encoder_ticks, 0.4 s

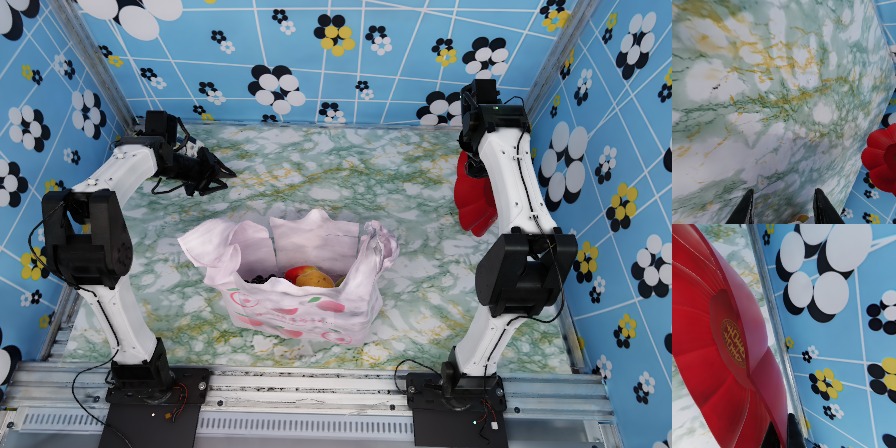R joints 1 105 106 -72 39 1, 402 -404 251, 27 -62 -73, -23 -78 58, 2. L joints 2 112 87 -42 39 -35, 450 214 123, 31 -61 -73, 35 -64 69, 35. Camera -137 -49 900, 52 0 -86, 2 -100 1
2062,3240,3258,1231,2491,2062,2,2065,3324,3037,1575,2486,1649,35

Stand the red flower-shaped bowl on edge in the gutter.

2012,3160,3093,1459,2652,1908,0,2065,3324,3037,1576,2486,1649,36
